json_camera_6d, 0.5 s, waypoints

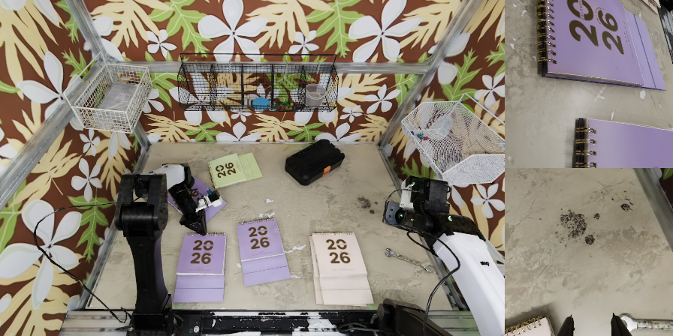R 431 143 693, 20 10 98, 94 27 -22, 29. L -176 225 810, 41 86 30, 1 32 -95, 13. Camera 795, 0 -63 -78
{"right": {"position": [0.431, 0.143, 0.693], "rotation": [0.285, -0.957, 0.043, 0.938, 0.270, -0.217], "gripper": 0.029}, "left": {"position": [-0.176, 0.225, 0.810], "rotation": [0.910, -0.393, -0.130, 0.005, 0.325, -0.946], "gripper": 0.013}}

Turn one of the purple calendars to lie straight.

{"right": {"position": [0.431, 0.143, 0.693], "rotation": [0.286, -0.957, 0.045, 0.938, 0.270, -0.217], "gripper": 0.029}, "left": {"position": [-0.176, 0.225, 0.806], "rotation": [0.912, -0.389, -0.126, 0.005, 0.318, -0.948], "gripper": 0.028}}
